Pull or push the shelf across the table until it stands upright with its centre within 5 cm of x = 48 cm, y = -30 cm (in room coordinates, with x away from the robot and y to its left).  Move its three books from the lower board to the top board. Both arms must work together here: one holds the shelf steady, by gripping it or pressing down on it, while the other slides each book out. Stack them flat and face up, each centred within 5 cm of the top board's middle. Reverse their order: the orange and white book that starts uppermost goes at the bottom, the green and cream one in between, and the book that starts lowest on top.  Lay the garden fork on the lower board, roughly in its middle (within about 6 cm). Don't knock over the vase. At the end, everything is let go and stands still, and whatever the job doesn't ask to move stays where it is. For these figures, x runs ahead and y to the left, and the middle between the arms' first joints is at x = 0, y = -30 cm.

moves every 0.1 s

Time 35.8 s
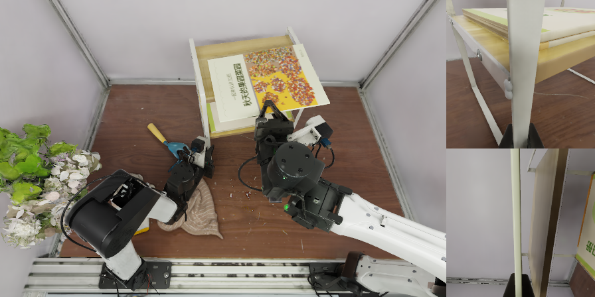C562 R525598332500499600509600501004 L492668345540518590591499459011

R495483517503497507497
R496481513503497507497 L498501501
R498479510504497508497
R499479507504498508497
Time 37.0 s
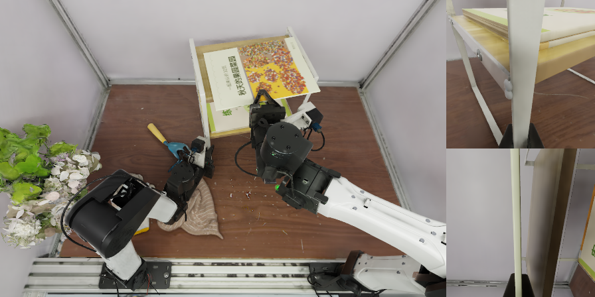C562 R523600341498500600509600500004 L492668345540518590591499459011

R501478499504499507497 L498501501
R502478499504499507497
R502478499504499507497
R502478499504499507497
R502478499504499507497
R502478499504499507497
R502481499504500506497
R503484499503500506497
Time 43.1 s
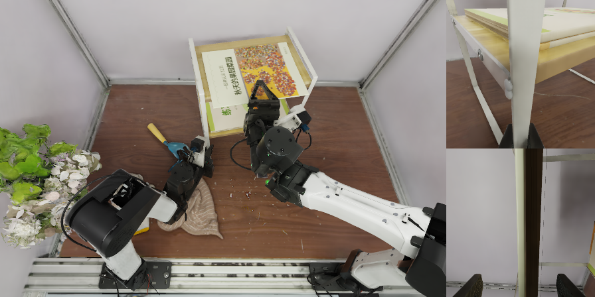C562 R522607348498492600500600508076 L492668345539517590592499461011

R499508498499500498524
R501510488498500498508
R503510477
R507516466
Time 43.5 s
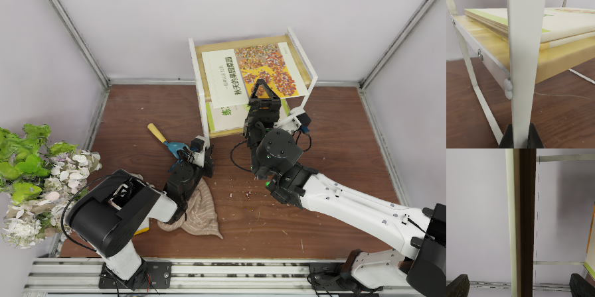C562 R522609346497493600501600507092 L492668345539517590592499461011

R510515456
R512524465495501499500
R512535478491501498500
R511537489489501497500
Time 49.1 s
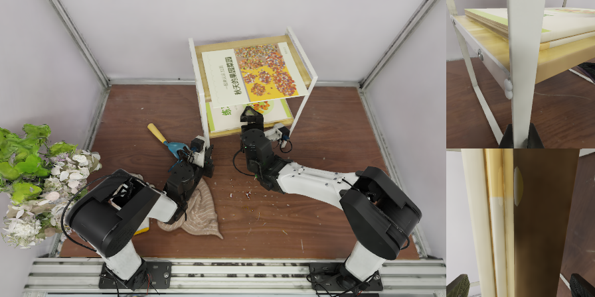C562 R522656361495525597509597475092 L491668345539517590592499461011

R500530499
R499528500
R500532500
R501537498
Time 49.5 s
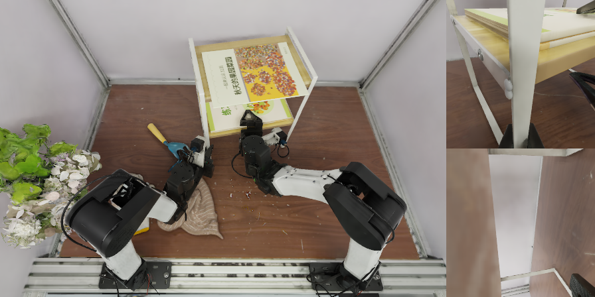C562 R521660362494518598503598482093 L491668345539517590592499461011

R502543496495500496500
R499541491493499494500
R496541485491499492500
R498539477489499490500
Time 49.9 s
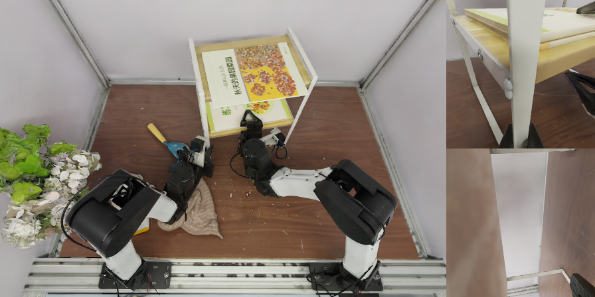C562 R521660363494513599499599487093 L491668345539517590592499461011

R502538470488500490500
R504536463488499490500
R505534458487498489500
R506532458488498489500
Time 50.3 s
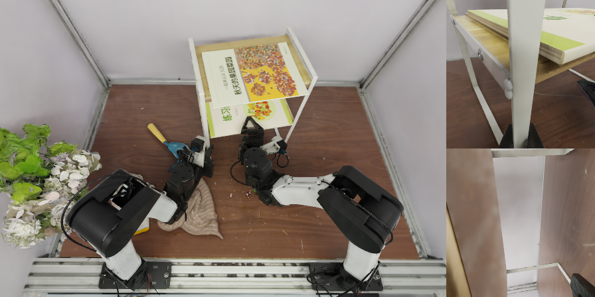C562 R521660357495513599499599487094 L491668345539517590592499461011

R507530459488499490500
R506525465489499490500
R506519471489499491500
R505507480491499491500
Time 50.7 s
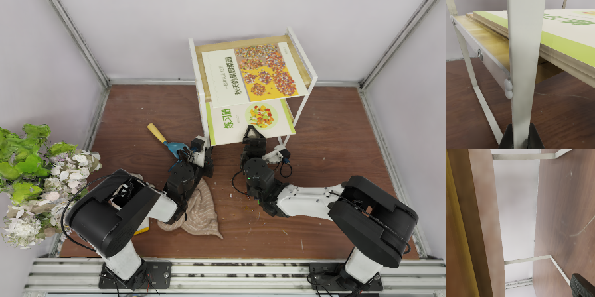C562 R522660348495515599501599485094 L491668345539517590592499461011

R505495485493498492500
R506485489501497496500
R506475491511496500500
R505468494516495503500
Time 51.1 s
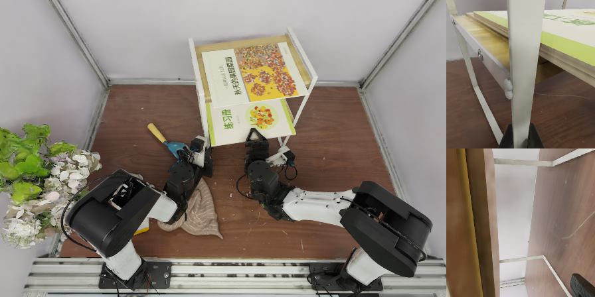C562 R525659344495516599508598484093 L491668345539517590592499461011

R502460498520494506500
R497464499516495507500
R497473500511496505500
R496484500506497503500
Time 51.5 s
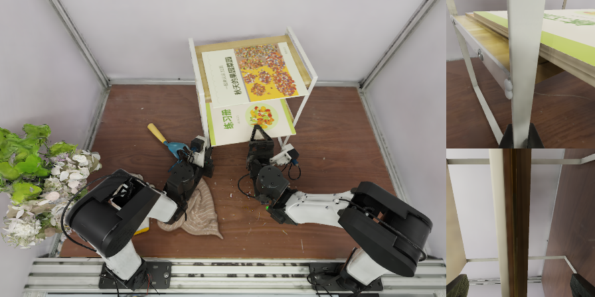C562 R526651344493502600503600498093 L491668345539517590592499461011

R496492500503497501500
R496496500502497501500
R496497500501497500500
R496498500501497500500
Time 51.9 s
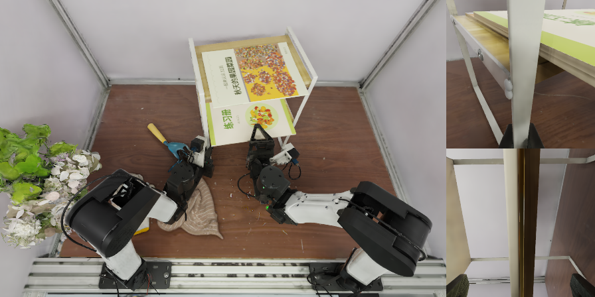C562 R526650344493500600503600500093 L491668345539517590592499461011

R497499500500497500500
R497499500500497500500
R497499500500497500500
R496499499500497500500
R496499499500497500500
R497499500500497500500
R496499499500497500500
R496499499500497500500
R496499499500497500500
R496499500500497500500
R497499499500497500500
R497499499
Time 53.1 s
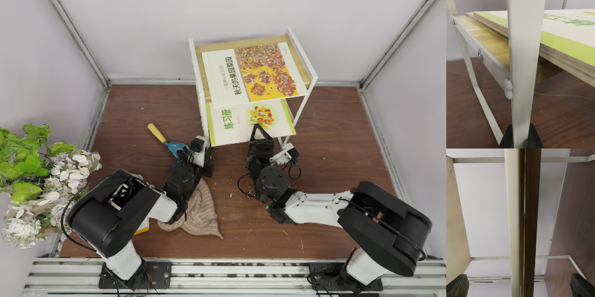C562 R526650344492500600503600500093 L491668345539517590592499461011

R498499500
R498499500
R498499500
R498498500
R498498500
R498499500
R498499500500498500460
R498499500500498500460
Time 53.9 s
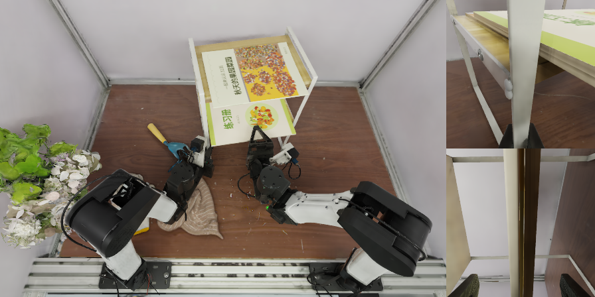C562 R525650344492500600503600500064 L491668345539517590592499461011

R498499500500498500460
R498498500500498500460
R498499500500498500460
R499499500500499500476
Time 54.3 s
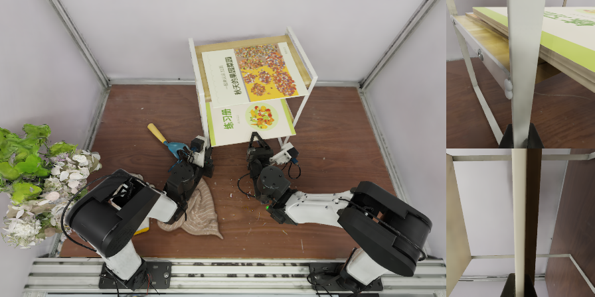C562 R525649344491500600502600500007 L491668345539517590592499461011

R499499500500499500493
hold
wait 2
R502499490
R505495480499498499496
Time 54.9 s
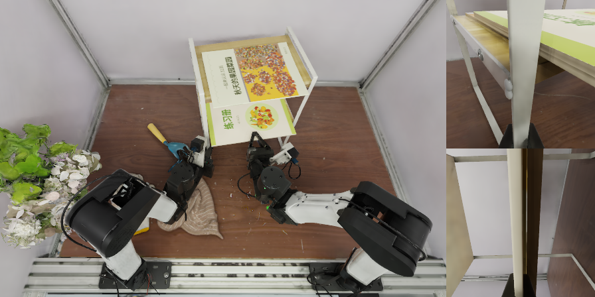C562 R526649343491499600501600501006 L491668345539517590592499461011

R508491467499497499496
R510486459
R506487470
R507483470
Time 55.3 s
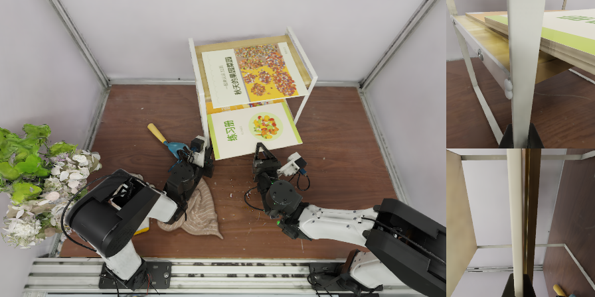C562 R528648333487502599503600499006 L491668345539517590592499461011

R508480468
R509479463
R510475461502502502496
R511473461502503503496
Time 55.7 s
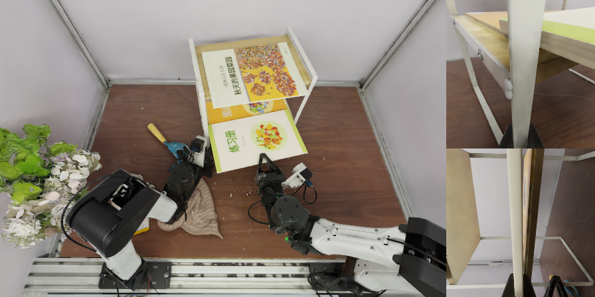C562 R529645322485503599507600498006 L491668345539517590592499461011

R513472459502503504496
R511476471502503505496
R511476472502503504496
R511476470502504503496
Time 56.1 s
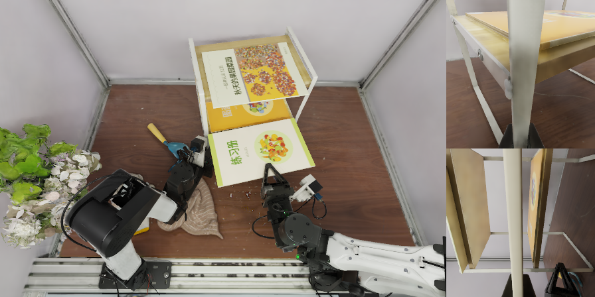C562 R531639312485501599506600500006 L491668345539517590592499461011

R512472462501503503496
R513456466502503504496
R515444472502504504496
R512430484502505504496
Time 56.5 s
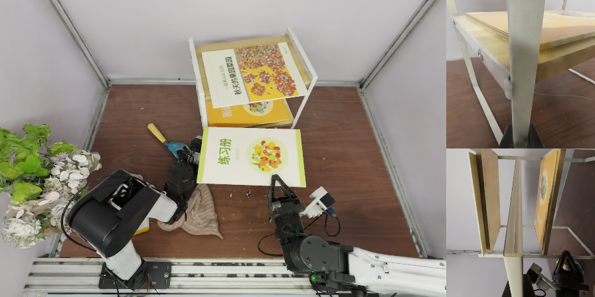C562 R532629301484499599506600502006 L491668345539517590592499461011

R508420492502505505496
R507419497501504504496
R506422498501502502496
R504430503
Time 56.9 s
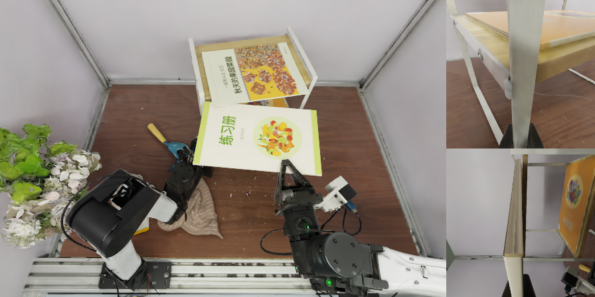C562 R533605300488497599504600503006 L491668345539517590592499461011

R504435509502500500496
R500451522
R497466534501499503496
R495479532501498504496
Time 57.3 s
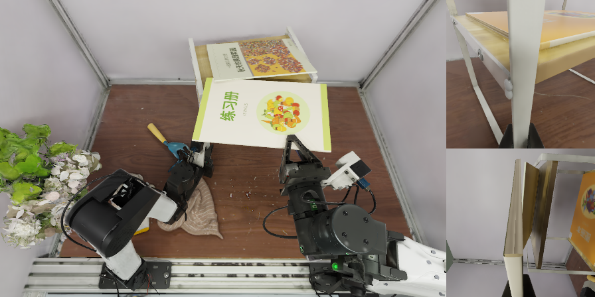C562 R533594307491497600508600503006 L491668345539517590592499461011

R492484532501496507496
R491483533502495510496
R491480538503495511496
R493479526503496511496
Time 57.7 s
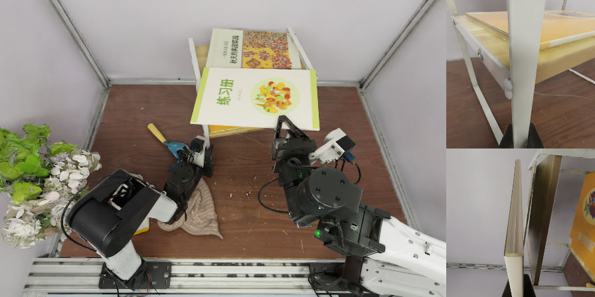C562 R531596321491500600511599501006 L491668345539517590592499461011

R492480525503496510496
R491480528504496509496
R492481534504497509496
R494481527504497509496
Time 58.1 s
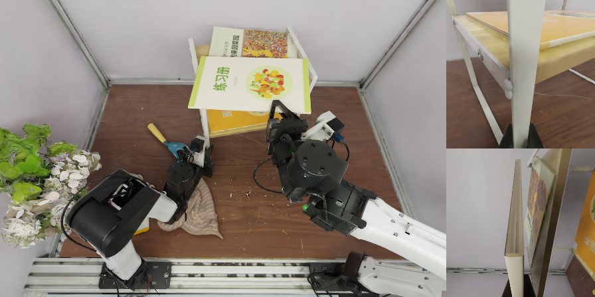C562 R529597332490501600509600500006 L491668345539517590592499461011

R494481521504497508496
R494481517504497507496
R494481517504498507496
R495481515504498507496
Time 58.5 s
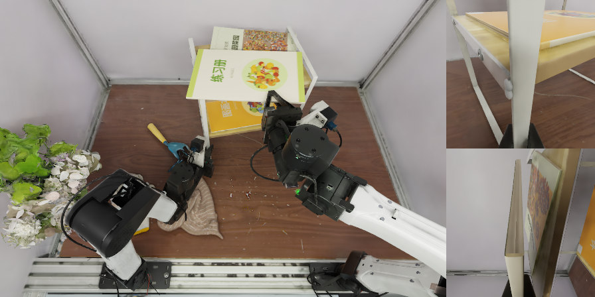C562 R528598339489501599507600500006 L491668345539517590592499461011

R496481512504498506496
R497481509504498506496
R498480506504499506496
R499481506504499505496
